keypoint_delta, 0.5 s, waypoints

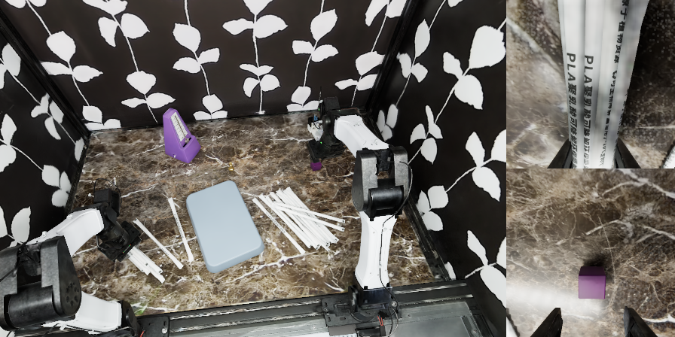R 203 806 604, -7 97 22, 96 0 29, 53. L -398 866 307, -1 100 1, 57 0 82, 34. Camera 879, -2 82 57, 100 3 0

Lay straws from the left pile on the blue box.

R500500500504500501496500498 L524406508502500493503500503
